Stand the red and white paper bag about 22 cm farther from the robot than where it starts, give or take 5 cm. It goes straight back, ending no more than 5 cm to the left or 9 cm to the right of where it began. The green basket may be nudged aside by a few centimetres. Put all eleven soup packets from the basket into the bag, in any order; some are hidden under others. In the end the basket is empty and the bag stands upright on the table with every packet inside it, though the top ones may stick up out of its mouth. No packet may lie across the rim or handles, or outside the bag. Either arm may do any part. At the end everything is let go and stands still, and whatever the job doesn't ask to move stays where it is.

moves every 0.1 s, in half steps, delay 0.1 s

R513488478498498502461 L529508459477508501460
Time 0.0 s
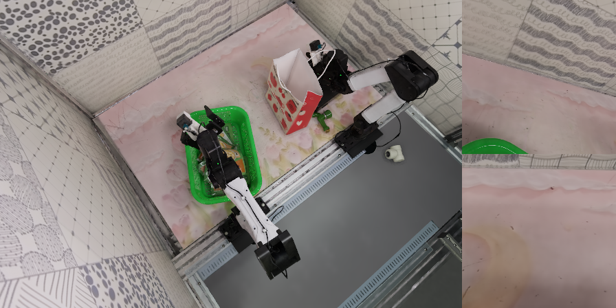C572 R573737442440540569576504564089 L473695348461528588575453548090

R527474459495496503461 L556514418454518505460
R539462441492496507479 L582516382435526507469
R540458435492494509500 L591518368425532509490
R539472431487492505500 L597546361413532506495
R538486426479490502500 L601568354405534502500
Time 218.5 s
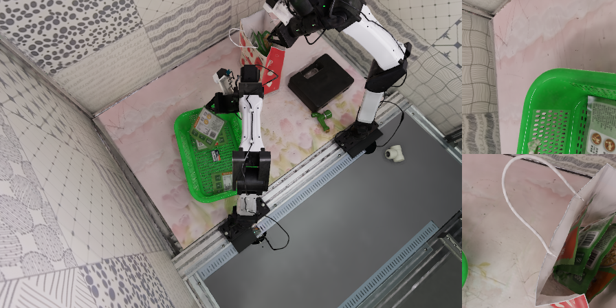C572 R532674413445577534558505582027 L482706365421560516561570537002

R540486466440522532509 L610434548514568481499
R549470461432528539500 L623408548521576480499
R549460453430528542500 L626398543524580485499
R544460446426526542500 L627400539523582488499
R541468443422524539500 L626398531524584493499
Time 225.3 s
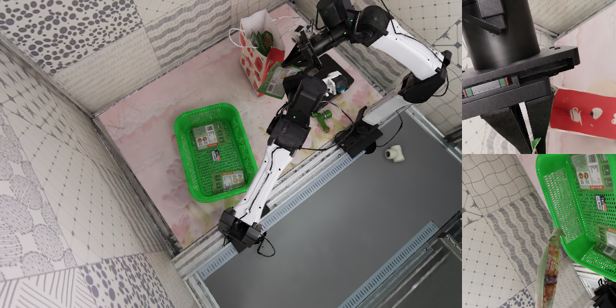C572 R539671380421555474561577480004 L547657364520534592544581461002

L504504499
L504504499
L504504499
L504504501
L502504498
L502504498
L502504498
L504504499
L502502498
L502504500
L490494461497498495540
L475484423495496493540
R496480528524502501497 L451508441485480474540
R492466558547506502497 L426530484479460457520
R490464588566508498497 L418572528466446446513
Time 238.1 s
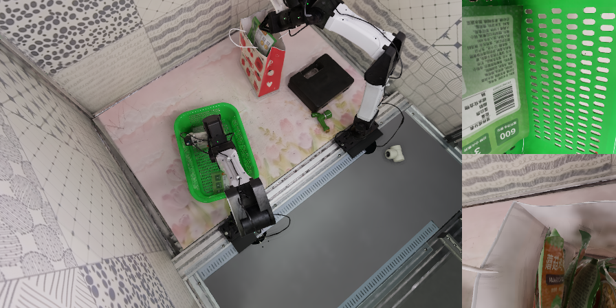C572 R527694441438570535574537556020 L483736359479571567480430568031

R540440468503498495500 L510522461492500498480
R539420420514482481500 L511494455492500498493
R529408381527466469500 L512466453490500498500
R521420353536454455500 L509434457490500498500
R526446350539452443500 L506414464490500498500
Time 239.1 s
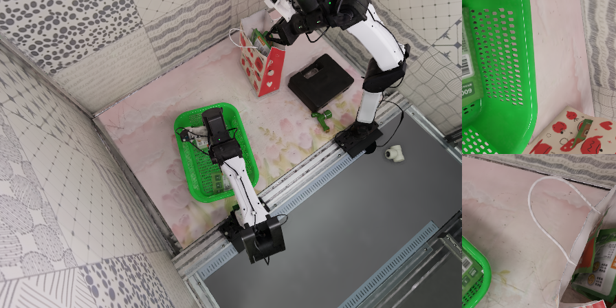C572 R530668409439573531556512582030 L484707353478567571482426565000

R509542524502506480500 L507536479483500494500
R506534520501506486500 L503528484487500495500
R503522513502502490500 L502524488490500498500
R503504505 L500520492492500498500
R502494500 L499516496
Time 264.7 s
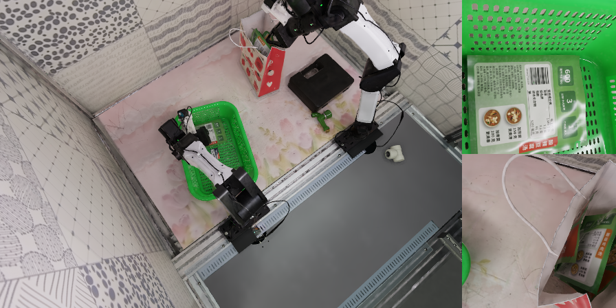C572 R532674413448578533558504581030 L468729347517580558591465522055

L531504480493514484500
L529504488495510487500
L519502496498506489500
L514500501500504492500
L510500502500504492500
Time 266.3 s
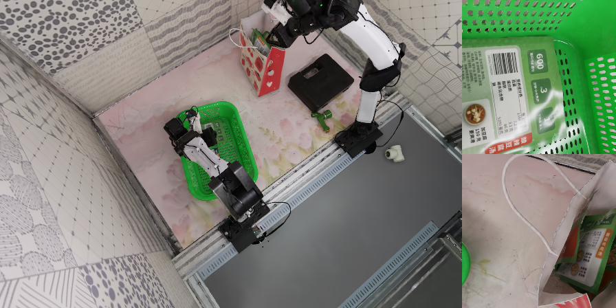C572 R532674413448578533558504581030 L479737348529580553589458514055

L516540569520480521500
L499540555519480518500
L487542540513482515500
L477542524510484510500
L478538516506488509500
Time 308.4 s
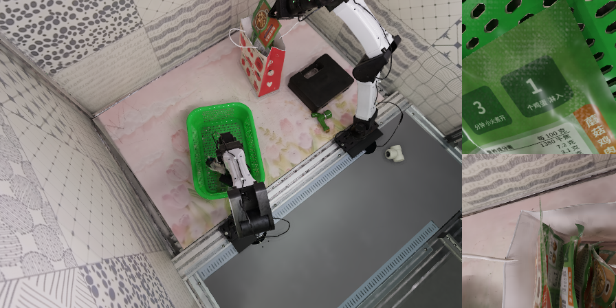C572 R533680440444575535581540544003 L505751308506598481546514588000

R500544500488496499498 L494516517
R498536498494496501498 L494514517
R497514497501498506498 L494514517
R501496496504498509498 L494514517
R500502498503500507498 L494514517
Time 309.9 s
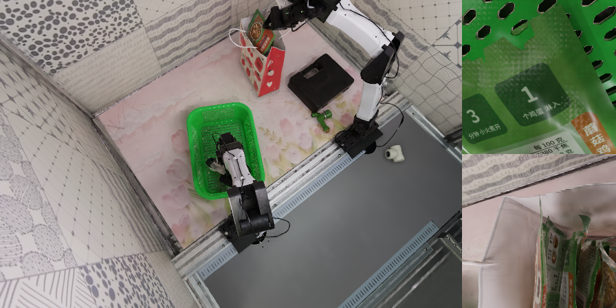C572 R530692440441574531578544545003 L505752308506598481546514587000

R509526494492500490498 L495512515
R509526496493502492498 L495512513
R507522495493502492498 L495512515
R507520497495502493498 L495512515
R507518497495502493498 L495512515
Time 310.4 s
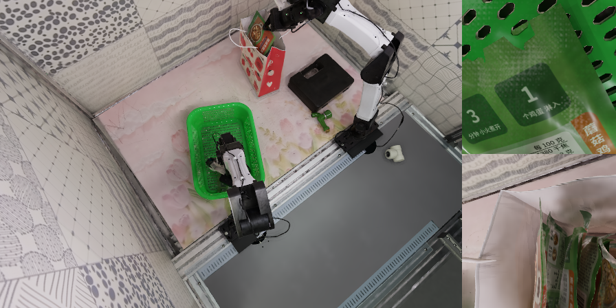C572 R530693439442575530579543544003 L505752308506598481546514587000

R507518497495502495498 L495512515
R507516497495502495498 L495512515
R507516497495500495498 L495512513
R507514497497500495498 L495512515
R504512499 L495512515
R504512499 L495512513
R504510499 L495512515
R504510499 L495512515
R504510499 L495512513
R504508499 L495512515
R504508499 L495512515
R504506499 L495512513
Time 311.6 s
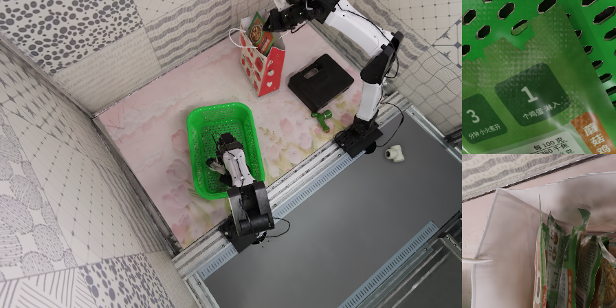C572 R530694439442576530579543544003 L505752308506598481546514588000

R504506499 L495512515
R503504497 L495512515
R503504497 L495512513
R503504497 L495512515
R504504499 L495512515
R502504498 L495512515
R502504498 L495512515
R502502498 L495512513
L495512513
L495512513
L495512515
L495512515
R500502498498500498528 L493514523
R500502498498500498528 L493516531
R507460495503498503519 L491514543
R507398497515498517500 L488514557508498502500
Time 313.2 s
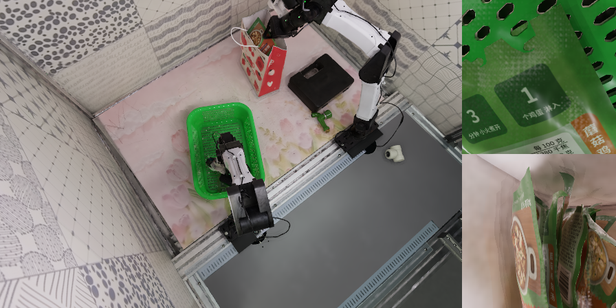C572 R534701436451584523584537540029 L505752308506598479546516587000

R498370469532482515500 L485514568511498504500
R485364444545466511500 L483514580515498505500
R476366421556452506500 L481516592521498507500
R464352409561442509500 L480516604525498507500
R465342413565440514500 L478516612531498509500
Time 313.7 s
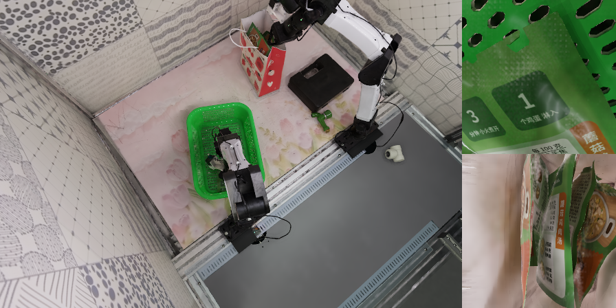C572 R537696424459589520579523556029 L504752310509595469547523585000

R468342418567442514500 L477516616533496509500
R475364452553460519500 L480518602531496509500
R479386483539478527500 L483518590531496509500
R481408510526492532500 L486488577529496508500
R480414518521498535500 L487456573529496508500
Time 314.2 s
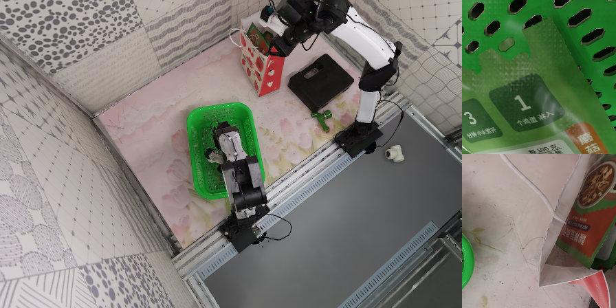C572 R535686410460588526559503581029 L503752316508595471547522585000

R474412517519500537500 L488424565529490506500
R472410517518500539500 L496398536520484502500
R470412514516500540500 L510394492513462497500
R470424514515500536500 L518400461506442491500
R467442513512500529500 L524406446505428487500
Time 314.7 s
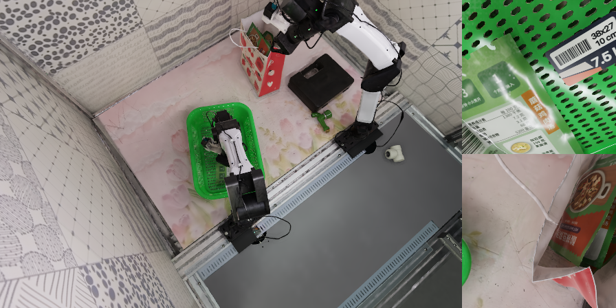C572 R537681411456585529558502582029 L502738325507599489539507592000

R465468513508500522500 L522406445505420485500
R465488513505500513500 L523404450506418483500
R471498510502500509500 L525404450508416483500
R480504506 L522432464503438486500
R485508503 L518460475498462489500
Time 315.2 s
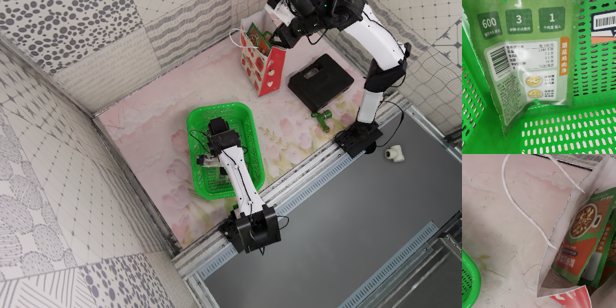C572 R534674412447578533558505582029 L504721316516599503495498600000

R489512502 L511482488493480492500
R494514501 L503490497495488495500
R496512499 L500490500498490498500
R500506498 L500488502500492498500
R503502497 L500490502
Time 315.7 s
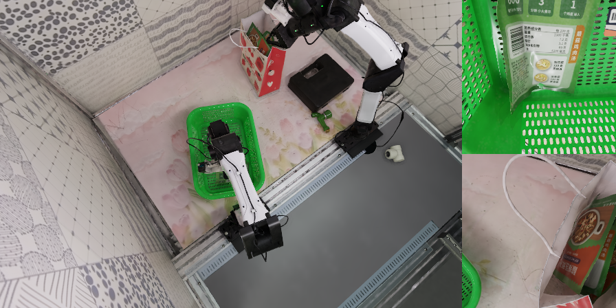C572 R532675413447578533558505582029 L506719314519598504484500599000

R503502497 L500494500
R502502498
hold
R502498498
hold
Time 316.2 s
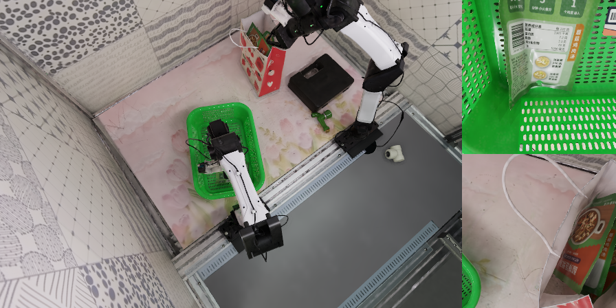C572 R532675413447578533558505582029 L506718314519598504482500598000

R502498498
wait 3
L508530491500506502540
L520560484499510506540
L528588475498516508529
L529596480502516511505
L518584494506512511500
L509574506508508512500
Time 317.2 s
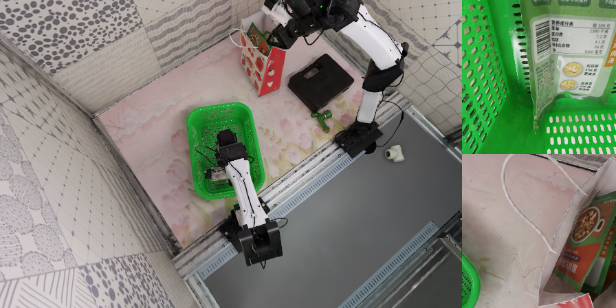C572 R532675413448579533558504582029 L512730309519598499489503599043

L501558516508504510500
L498548520507502508500
L498544518505500505500
L499544514503500505500
L502546509
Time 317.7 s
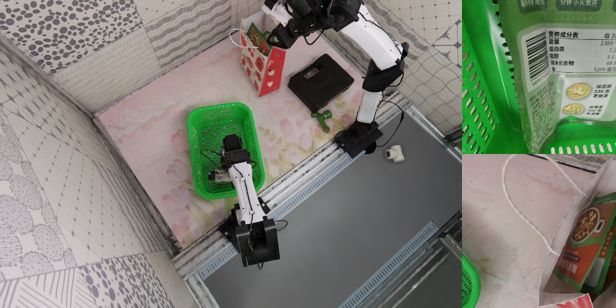C572 R532675413447578533558504582029 L513740310517599501491501600043

L503544507503502505500
L501534506503502505500
L499522506
L497514505
L498512500
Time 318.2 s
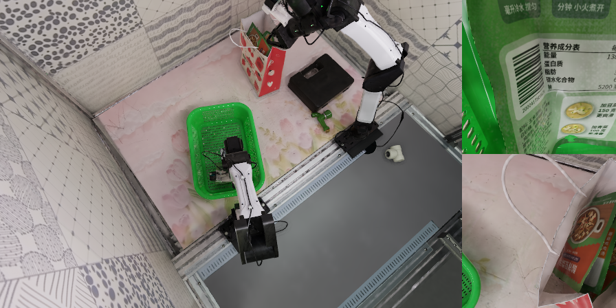C572 R532675413447578533558504582029 L514744311517599502491500600043

L498512498
L499512496
L499510496
L500506498
hold
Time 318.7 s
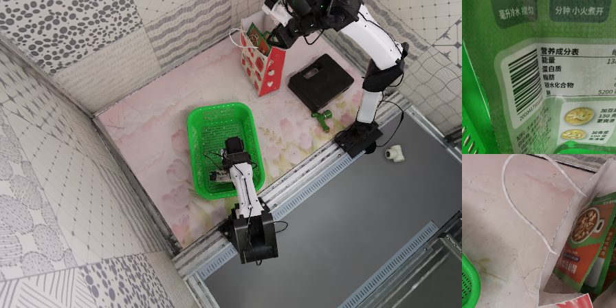C572 R532675413447578533558504582029 L513746311516599502492499600043

hold
hold
hold
hold
L501500494500500500460
L500500492500500500460
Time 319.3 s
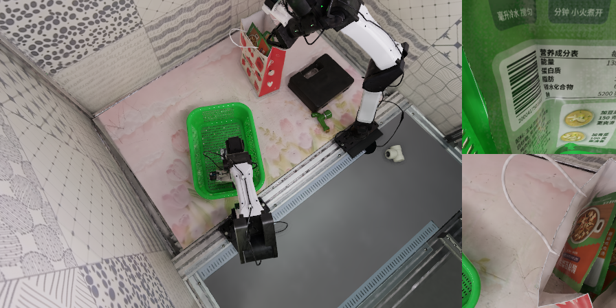C572 R532675413447578533558504582029 L514746311515599502492499600033

L500500490500500500477
L504502480497502497495
L505482477493502496500
L504462472491502496500
L505432466491502496500
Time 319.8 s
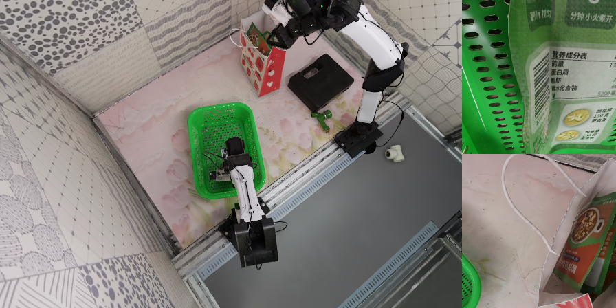C572 R532675413447578533558504582029 L513744311514599506491495599003

L506408464491502496498
L505392468
L505392466495502497498
L507396458493502496498
L507398457493502496498
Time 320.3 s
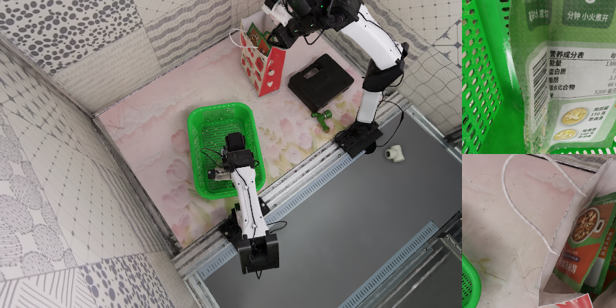C572 R532675413447578533558504582030 L513728309514599505491496599003

L508428463493502496498
L506458471493502496498
L507484475493502496498
L505490485
L504488493
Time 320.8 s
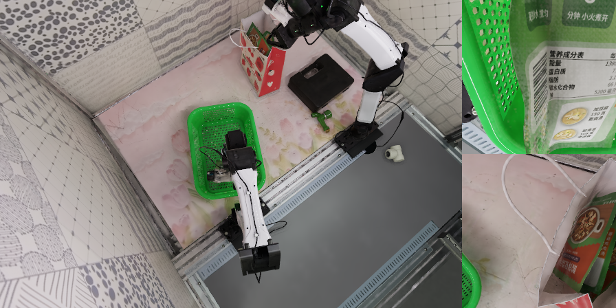C572 R532675413447578533558504582030 L513718305514599502491500600003

L503488495
L502490498
L502492500
L502496500
hold
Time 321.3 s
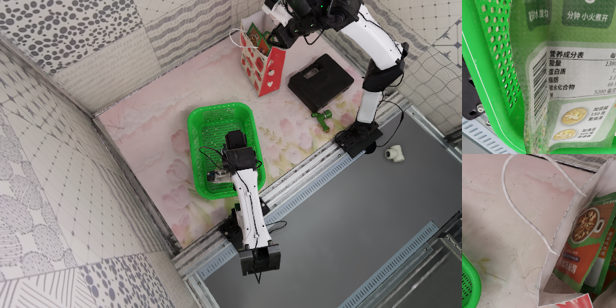C572 R532675413447578533558504582030 L514717304514599501491500600003

hold
hold
hold
R495478454489502514511 L505474554524506491498
R492454410478504526511 L511448604548514484498
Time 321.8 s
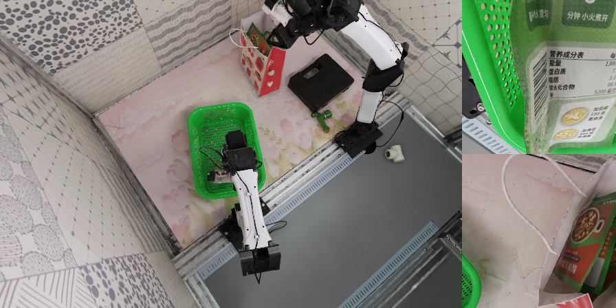C572 R532675413447578533558505581032 L514716304515599502492499600003

R490432373467506538506 L512418648568522480498
R490418353462506545500 L512406664578528480498
R492416355459510549500 L512394664581532482498
R490422363456514546500 L511384660587536486498
R483428366454514545500 L511366652592538491498
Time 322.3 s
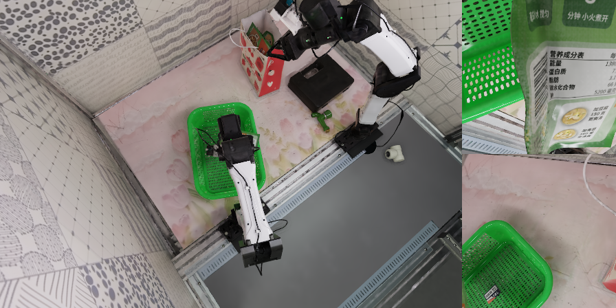C572 R530663388431569520554532578040 L515701325529589535502463593003

R481428369454516545500 L508354645593540495498
R487448417469516532500 L511346633594542501498
R493466466481516521500 L512338625595542506498
R495482503491516512500 L510380588572532507498
R498490512496512507500 L506422559550520506498
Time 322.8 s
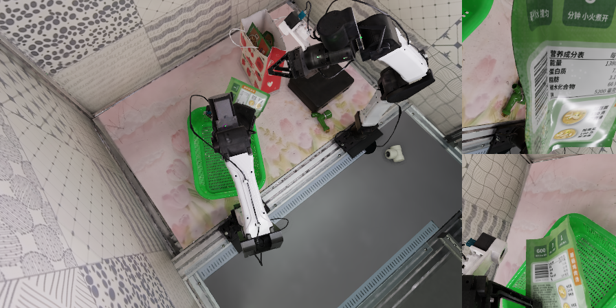C572 R527653366419558508548557567040 L516678346542563565518424562003

R500492510499508506500 L501458533530512504498
R500492508499506504500 L499474524520506502498
R503494505 L497476522518504502498
R501494504 L495478523516504501498
R502496502 L495482522514502501498
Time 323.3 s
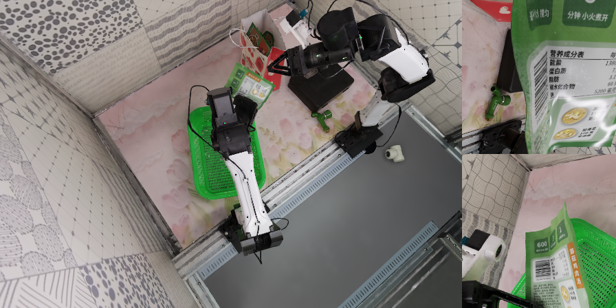C572 R526653367418556511549559564040 L517673349545556569522417552003

L496486518512502502498
L498488510508500502498
L499492504
hold
hold
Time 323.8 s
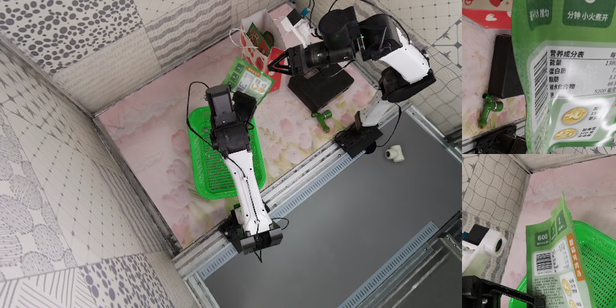C572 R526652367418556511549560564040 L516671351546552572523415547003

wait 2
R505502505500494500500 L511490494502502492498
R510502510500490502500 L522478492505504485498
R513500515500486502500 L531468488508506479498
R514492511499480506500 L536460485509506475498
R511490506499478506500 L538462484510506473498
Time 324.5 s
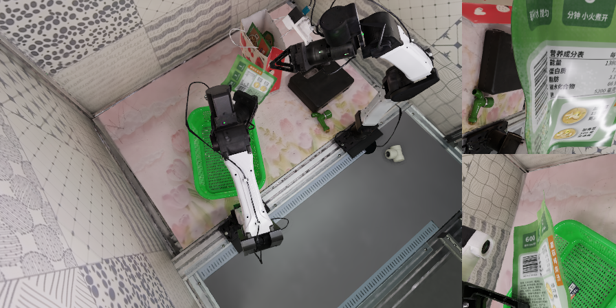C572 R529653371418556510549560564040 L518668351549547573519412544003

R510496502499476506500 L542468486508508471498
R503496495501478504500 L533482491503506478498
R499498487502482502500 L522492494501504486498
R493496484502486502500 L513500499498502491498
R492498488500490502500 L509504498497502493498
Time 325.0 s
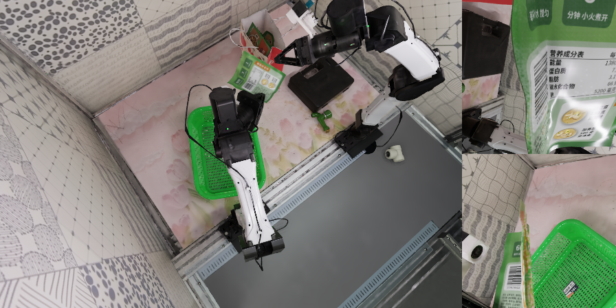C572 R531653373416555505543561566040 L522663349556537574510408538003

R494498491500492502500 L509506496
R494498491500492502500 L509508496
R495498493 L507508497
R497500495 L505504497
hold
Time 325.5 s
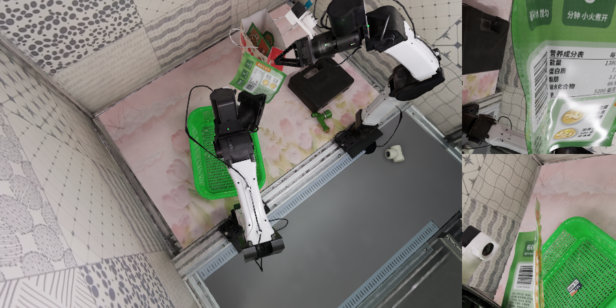C572 R531652372416554501540561568040 L523663349557537573508409540003

hold
hold
R498502502
R497502503
hold
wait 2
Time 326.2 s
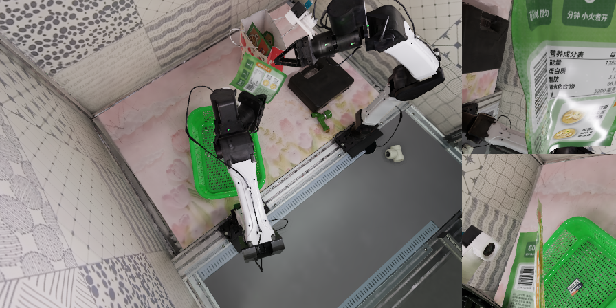C572 R530652372416554501540562568040 L523663349557537573508408540003

hold
R484510501
R471518500
R461526502
R455532501
R455532501
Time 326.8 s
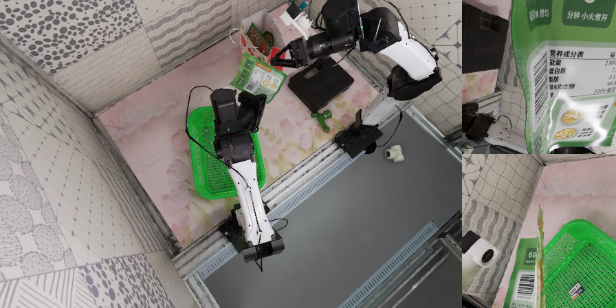C572 R527654372415553501539562568040 L523663349557537573508408540003

R455530501
R469520502
R482512500
R492504498
R498504500
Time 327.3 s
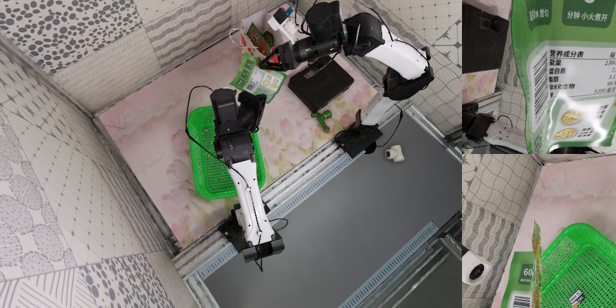C572 R521658373416554501540562568040 L523663349557537573508408540003

R498506498
R500506498
R500506498
R500504498
hold
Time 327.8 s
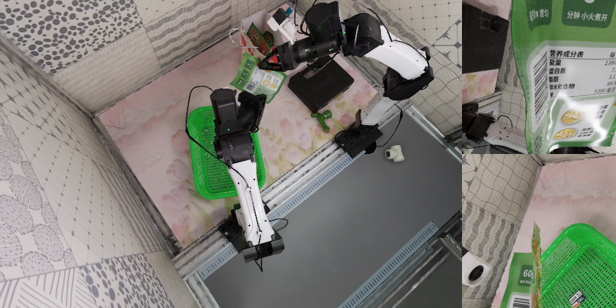C572 R520658373416554501540561568040 L523663349557537573508408540003

R500500498500500500460
R500498498500500500460
R500498498500500500483
R505502505
R503502505
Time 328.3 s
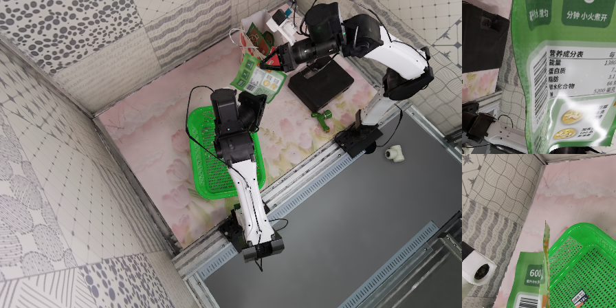C572 R520658372415553499538562568003 L523663349558537573508409540003

R503502505
R503502505
R503502505
R503502505
R503502505
R503502505
R502504502
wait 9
L477486475502500502530
L456472446502500502530
R516506530519510488499 L444462429500484500521
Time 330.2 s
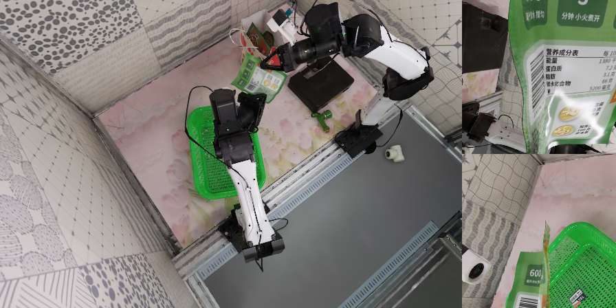C572 R521659372416555501541561568003 L521662348556537574509408539021

R528502553537516479499 L456468419497474497500
R534502579554520468499 L467482424491460492500
R540508592561524462499 L463484433492446488500
R538516602564526456499 L471498461490458488500
R535524606565528453499 L477510485488472487500
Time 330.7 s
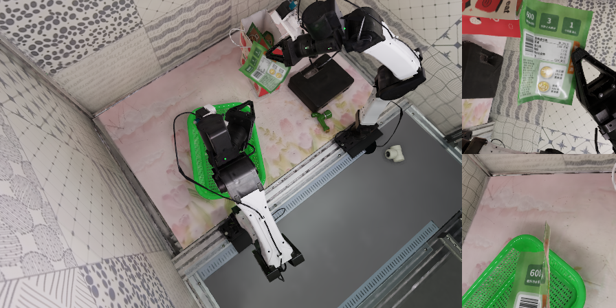C572 R526660385428564527558534574003 L512652333535534587504406534032

R526522610568528451499 L483522505486486487500
R521518613568528451499 L483528515484492486500
R514510615569528453499 L490524510486496487500
R510506619569528455499 L495520505490496490500
R499500620568528457499 L497514503491498492500
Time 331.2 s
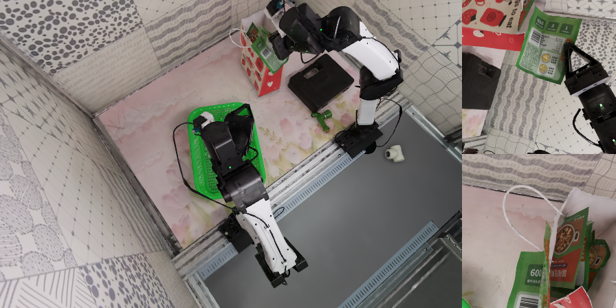C572 R531665406458563565574483565003 L510652332528535589498407537032

R486496622568528459499 L500510500495500495500
R470496624570528460499 L502508500
R461498627570530460499 L502506500
R467490587552520474499 L502502500
R477478548532512493499
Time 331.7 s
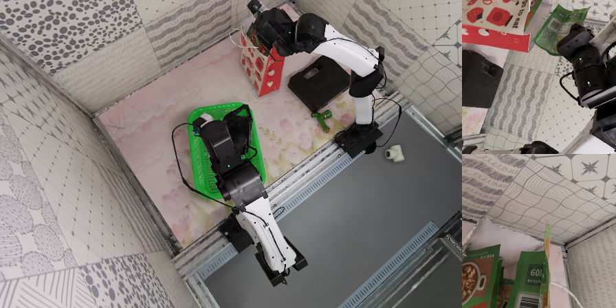C572 R530669430488540591569438537003 L510654332528537589495408539032

R486466517517504506499
R489466504510500510499
R489474502506500511499
R490480500504498511499
R490484500504498511499
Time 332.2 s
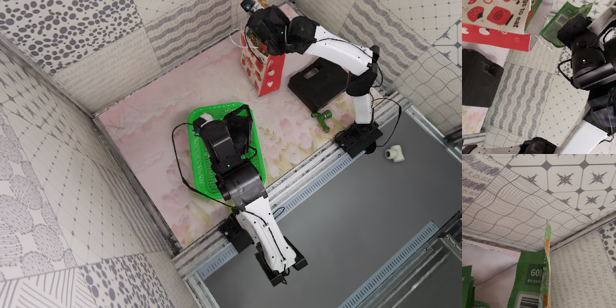C572 R529666435493531595567431527003 L510654332529537588495408540032

R492494498501498506499
R495500497
R498504498
R498504498
R498504498
R498504498
R498504498
R498504498
R498504498
R498504498
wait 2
